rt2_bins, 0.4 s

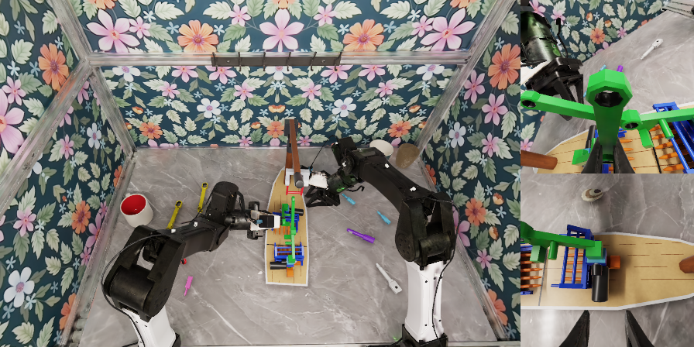R 424 -91 109, -1 64 -77, 100 -7 -6, 33. L 328 10 146, 10 -96 -27, -85 6 -52, 11. Camera -107 72 900, 63 -1 -78, -1 -100 0

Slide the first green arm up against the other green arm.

0 128 128 128 128 128 128 167 113 126 129 128 128 139 255
